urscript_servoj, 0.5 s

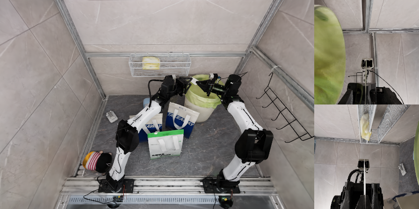R joints -3 100 89 9 -63 83, 480 -180 386, 50 86 -2, 6 -5 -100, 0. L joints -37 124 120 6 17 -91, 485 -131 389, 58 -82 3, -1 3 100, 41. Camera -122 62 887, 65 1 -76, 0 -100 -1
servoj([-0.0462, 1.7472, 1.5548, 0.1562, -1.0962, 1.4517]) # right
rq_move(254) # right
servoj([-0.6537, 2.1614, 2.0894, 0.0974, 0.3005, -1.5892]) # left
rq_move(145) # left

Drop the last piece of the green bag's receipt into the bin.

servoj([-0.1787, 1.8428, 1.8077, -0.0687, -1.0646, 0.5332]) # right
rq_move(255) # right
servoj([-0.5981, 1.8530, 1.7115, 0.1845, 0.3529, -1.5863]) # left
rq_move(142) # left
